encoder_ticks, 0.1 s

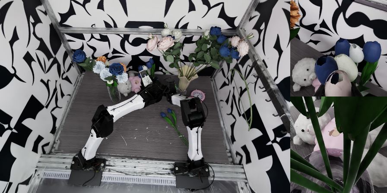R joints 16 127 81 15 -35 -18, 524 -56 95, 52 74 -43, 82 -58 -1, 67. L joints -50 126 115 -19 -71 -45, 464 -8 279, 90 39 -19, 43 -87 25, 27. Camera -164 -40 997, 56 3 -83, 5 -100 0
2231,3494,2972,2215,1644,1841,67,1481,3485,3355,1832,1240,1540,27

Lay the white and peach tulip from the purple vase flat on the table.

2231,3494,2972,2215,1644,1841,63,1481,3485,3357,1829,1241,1540,21
